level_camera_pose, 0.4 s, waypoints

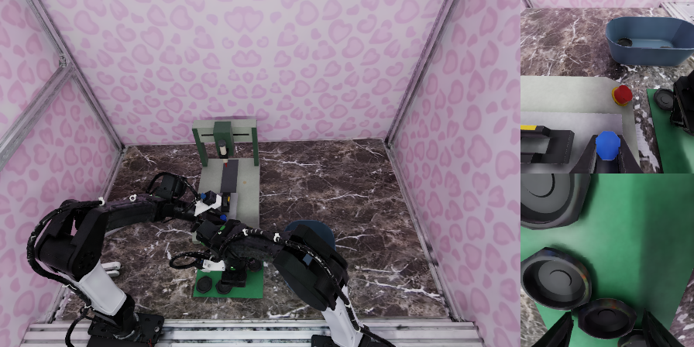R -97 876 311, 1 100 0, 6 0 100, 62. L -149 802 457, 88 48 0, 1 0 -100, 19. Camera 898, -3 78 62, 100 3 0
R476719328501600500506500600062 L463701364588548500501500400019

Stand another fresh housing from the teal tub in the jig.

R478708327501600500511500599062 L463701364588548500501500400014
